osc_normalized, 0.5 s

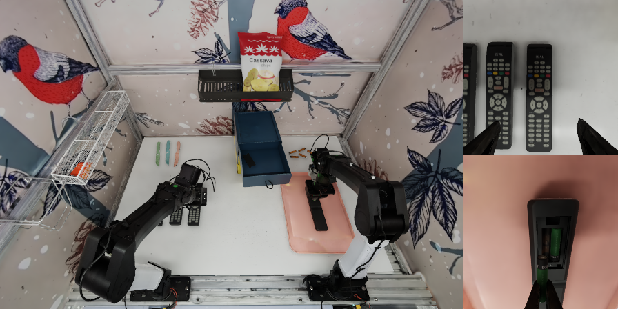R 328 -295 57, 0 -3 -100, -1 -100 3, 9. L 307 218 106, 45 1 -89, 0 -100 -1, 80. Camera -116 53 880, 64 1 -77, 0 -100 -1

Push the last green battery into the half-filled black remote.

[0.008, -0.007, -0.004, 0.002, 0.008, 0.001, 1.00, 0.000, 0.000, 0.000, 0.000, 0.000, 0.000, -0.67]
